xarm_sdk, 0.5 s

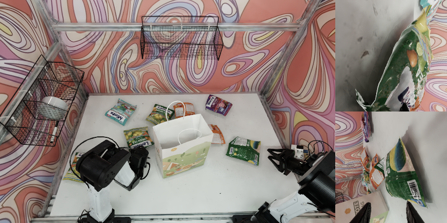R 269 -419 88, 73 50 -48, -39 -27 -88, 40. L 347 187 18, 88 1 -47, 47 -1 88, 16. Camera -124 60 880, 64 -1 -77, -2 -100 0
right.set_servo_cartesian([268.6, -419.1, 87.6, -118.4, 0.2, -55.6])
right.set_gripper_position(362)
left.set_servo_cartesian([346.5, 187.2, 18.1, 118.0, -1.1, 90.3])
left.set_gripper_position(142)

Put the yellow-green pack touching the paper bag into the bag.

right.set_servo_cartesian([268.7, -419.0, 87.8, -118.4, 0.2, -55.6])
right.set_gripper_position(358)
left.set_servo_cartesian([351.6, 181.3, 21.8, 117.5, -0.6, 88.9])
left.set_gripper_position(138)
